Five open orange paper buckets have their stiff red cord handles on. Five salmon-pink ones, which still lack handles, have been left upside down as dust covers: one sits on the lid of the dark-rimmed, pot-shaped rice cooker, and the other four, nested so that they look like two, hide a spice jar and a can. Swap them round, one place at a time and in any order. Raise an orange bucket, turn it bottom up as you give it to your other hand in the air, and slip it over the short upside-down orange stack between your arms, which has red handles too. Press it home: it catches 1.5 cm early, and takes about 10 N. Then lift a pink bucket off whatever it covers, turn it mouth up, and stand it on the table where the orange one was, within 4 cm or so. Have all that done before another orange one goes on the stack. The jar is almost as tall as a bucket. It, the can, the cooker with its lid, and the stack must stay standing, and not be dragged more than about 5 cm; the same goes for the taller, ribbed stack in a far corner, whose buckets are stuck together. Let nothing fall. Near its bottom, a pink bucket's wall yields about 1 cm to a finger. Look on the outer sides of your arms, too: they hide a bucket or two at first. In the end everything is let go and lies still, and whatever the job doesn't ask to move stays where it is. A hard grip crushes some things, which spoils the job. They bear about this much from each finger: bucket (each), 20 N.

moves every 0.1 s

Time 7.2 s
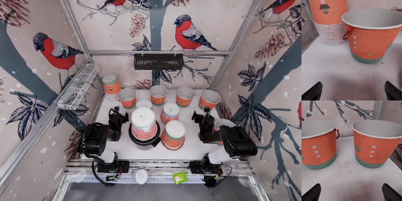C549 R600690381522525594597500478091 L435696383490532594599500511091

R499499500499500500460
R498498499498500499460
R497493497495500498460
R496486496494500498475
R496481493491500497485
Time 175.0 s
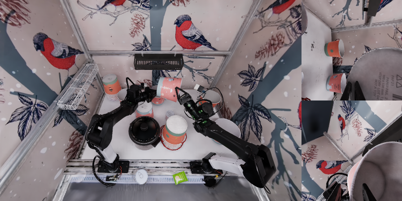C549 R537613370445466576540569560020 L515644392588508547511401497004

R500501500500500500477
hold
hold
hold
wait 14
L500500500501500500524
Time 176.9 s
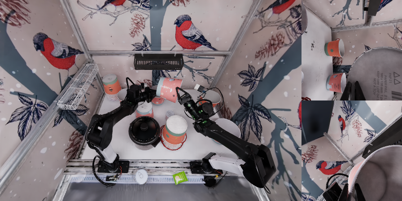C549 R537613370445465576540569560008 L515644392588508547511401497009

L500500500501500500524
L500502500500500500514
L500504499
L500505499
L500506499
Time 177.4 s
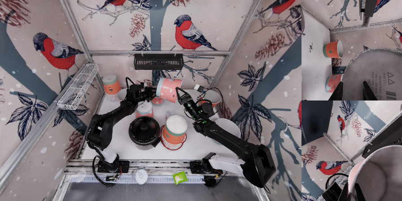C549 R537614370445466576539570560008 L514642392588506548510401494027

R505500500 L492505499
R510500500 L484505499
R517500500500500497500 L492508498
R522499499500500497500 L501512498
R531501502499502490500 L515516497497501501500
R535505506497503483500 L522518497497501501500
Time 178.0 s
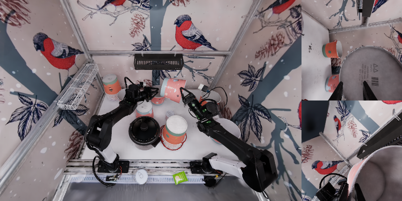C549 R546616372446471579546569556008 L514641391588505547509401493027

R533517519494504473500 L518518499497501501500
R526524529492503466500 L509519504496499502500
R515531537491501462500 L502519508496498502500
R508542543489499460500 L500517508496498502500
R503551545488498459500 L500517507496498502500
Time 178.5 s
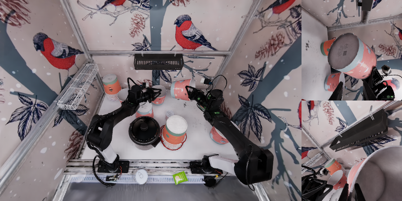C549 R557627388447504585574551543008 L518642389589505546509401492027

R503552545488497459500 L500517507496498502500
R503552544489497460500 L500515506496499501500
R504551543489496460500 L500511504497499501500
R506554542489496460500 L500506501
R509556542488496460500 L500503499
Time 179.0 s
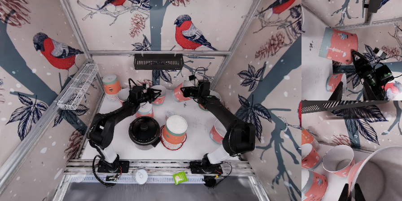C549 R557650408454544577589521541008 L518645391588507547511401495027

R509559539487496460500 L500502499
R507561537486495460500 L500502499
R505560529486494463500 L500502499
R506558524486494466500 L499502499
R508548513490495476500 L499502499
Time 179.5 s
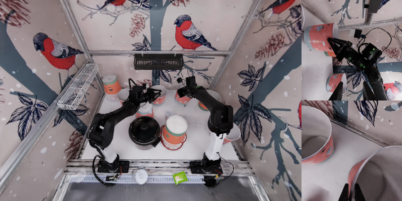C549 R557675422475574563588490546008 L518645391588507547511401495027

R507537506494497484500
R506523500498498491500
R503515501500499495500
R501511502501499497500
R500505504
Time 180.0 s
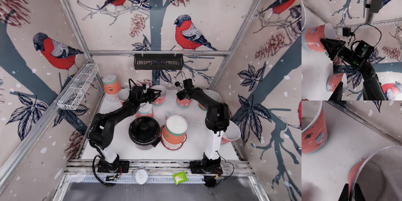C549 R559684422481579558586485549008 L518646391588508547511401496027

R499501505
R499501504
R499501504
R499502503
R499502502
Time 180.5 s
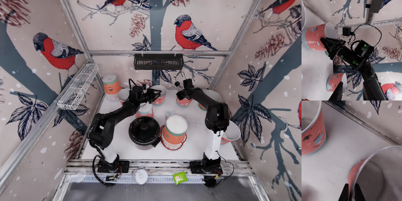C549 R559684423482578559586483549008 L518646391588508547511401496027

R499501501
hold
hold
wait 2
R500500500500500500520
R500500500500500500520
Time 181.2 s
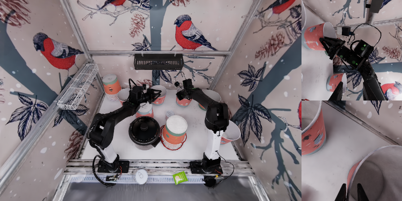C549 R559684423482578559585483549021 L518646391588508547511401496027

R500500500500500500512
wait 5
R500494497
R501487496
R503471490
R505455486
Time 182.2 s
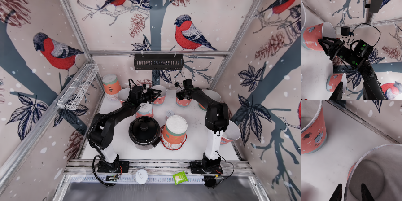C549 R559684422482580558585483549026 L518646391588508547511401496027

R525450485502505500500
R545451484504510500500
R568462485504515500500
R585478486503519500500
R589491486501520499500
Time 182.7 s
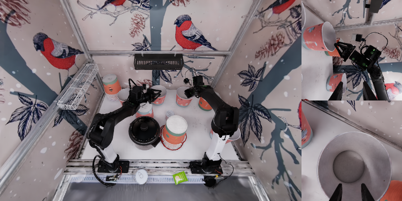C549 R579673418491578562591482536026 L518646391588508547511401496027

R584494487502519499500
R574489490505517500500
R568483491507515500500
R549480494508511499500
R535479495507508499500
